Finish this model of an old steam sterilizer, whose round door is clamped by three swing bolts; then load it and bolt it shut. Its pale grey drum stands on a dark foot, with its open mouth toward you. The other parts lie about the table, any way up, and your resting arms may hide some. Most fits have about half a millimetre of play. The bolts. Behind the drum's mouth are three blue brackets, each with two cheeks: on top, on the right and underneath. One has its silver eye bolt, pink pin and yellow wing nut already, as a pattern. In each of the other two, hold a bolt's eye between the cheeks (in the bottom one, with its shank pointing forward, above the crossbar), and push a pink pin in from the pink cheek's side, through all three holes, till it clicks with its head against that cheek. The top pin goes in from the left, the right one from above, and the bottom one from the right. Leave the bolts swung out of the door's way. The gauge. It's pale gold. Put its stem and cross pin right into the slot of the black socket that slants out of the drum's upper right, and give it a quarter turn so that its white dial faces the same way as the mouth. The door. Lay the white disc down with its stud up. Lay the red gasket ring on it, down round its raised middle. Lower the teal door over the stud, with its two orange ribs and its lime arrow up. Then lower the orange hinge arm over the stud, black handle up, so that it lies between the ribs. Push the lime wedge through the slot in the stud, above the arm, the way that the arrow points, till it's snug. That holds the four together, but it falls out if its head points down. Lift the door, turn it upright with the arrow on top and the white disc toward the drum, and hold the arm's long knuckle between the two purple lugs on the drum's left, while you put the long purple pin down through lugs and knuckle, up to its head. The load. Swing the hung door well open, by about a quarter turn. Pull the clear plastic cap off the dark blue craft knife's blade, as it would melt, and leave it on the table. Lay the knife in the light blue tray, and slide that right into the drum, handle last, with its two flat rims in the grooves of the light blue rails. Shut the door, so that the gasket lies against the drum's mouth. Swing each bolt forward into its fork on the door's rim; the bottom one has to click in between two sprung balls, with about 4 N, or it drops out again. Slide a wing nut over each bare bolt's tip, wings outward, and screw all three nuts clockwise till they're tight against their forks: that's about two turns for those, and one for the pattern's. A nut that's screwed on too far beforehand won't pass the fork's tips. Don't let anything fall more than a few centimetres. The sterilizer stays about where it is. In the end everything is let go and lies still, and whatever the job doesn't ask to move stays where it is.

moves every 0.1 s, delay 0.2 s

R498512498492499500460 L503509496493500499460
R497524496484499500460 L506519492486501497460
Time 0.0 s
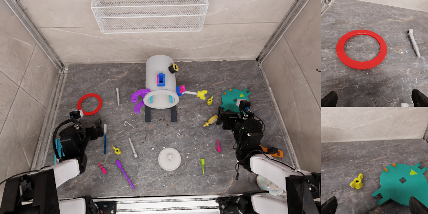C563 R575681342497531595600506502093 L416697333496550587599488512092

R495520500480498500460 L509512498482501497460
R493507507481498500477 L513498508483503497477
R491493510482497501487 L516483513485503497486
R490488507481497501500 L517478510485503497500
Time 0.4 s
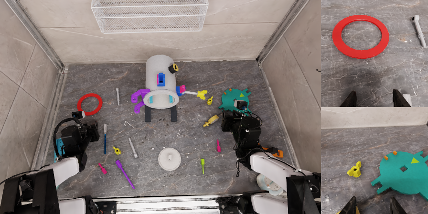C563 R575687341497544590600505501038 L417701331497560580598488512038

R490487499480497502500 L518478501483503497500
R490486493479497502500 L519479494481503497500
R491485485478498502500 L520476487480502497500
R492482480477498502500 L520472483480502498500
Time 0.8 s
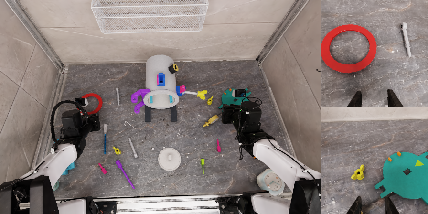C563 R573682346495558582600505503031 L422692338502568573599487509030

R492478474477498502500 L520468476481502498500
R493475469477498502500 L519466471481502499500
R493474461477498501500 L517464463480502500500
R494473456477499501500 L517462458480502500500
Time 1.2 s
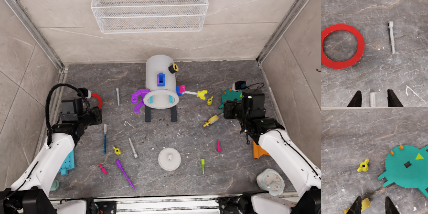C563 R571675343494572569600506504031 L429681337506578562599486508030

R495471449477499501500 L515461451480502501500
R496469444477499501500 L513460446480502501500
R498467439478499501500 L511460441481502501500
R498465436478499501500 L509459438482502502500
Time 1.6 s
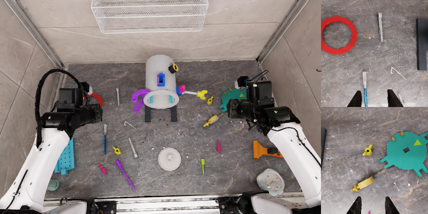C563 R570665334493583555600506504031 L434667329508586550599487506030

R498464440482500502500 L507459441485502502500
R498462445485500502500 L506458445488502502500
R498470456490500502500 L504467457492502501500
R499476466493500501500 L502476466494501501500
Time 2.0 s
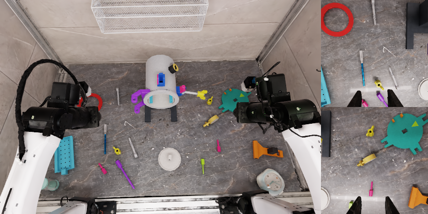C563 R570652321492591541600507504031 L438651317509591540599488504030

R499488476494500501500 L500489475495500501500
R498494484496500501500 L500496483496500501500
R498496489 L500498489
R498496492 L500497492
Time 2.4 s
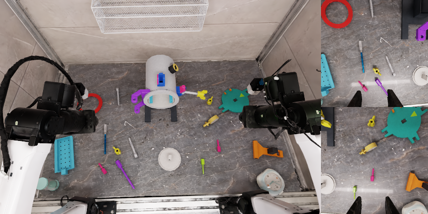C563 R570645313492593536600507503031 L440644309510593537599489502030

R498496493 L500496493
R498495494 L500496494
R498495495 L500496495
R498495497 L500496497
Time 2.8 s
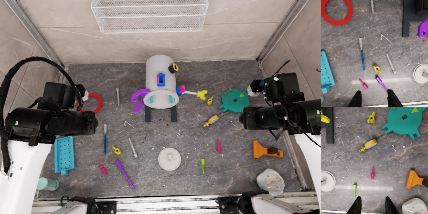C563 R570646312492594534600508503031 L440644308509593535599489503030

R499497499 L500497498
hold
hold
hold
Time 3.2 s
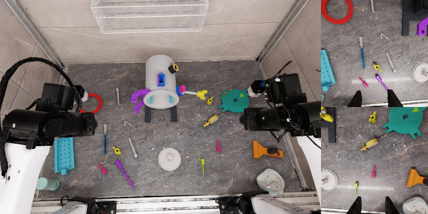C563 R570644311491593535600508503031 L440643307509593535599489503030

hold
L499506503499497499494
L498511506498494497494
L495526506494491497500
L492541505489488496500
L492540504489489497500
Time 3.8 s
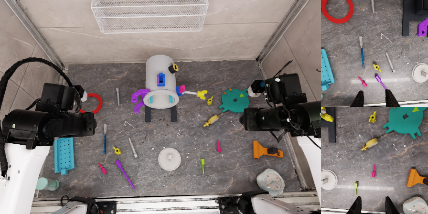C563 R570644311491593535600509503031 L440644307509593535599489505025

L493541503489488496500
L494543502488488495500
L493543500488488495500
L493546497487487495500
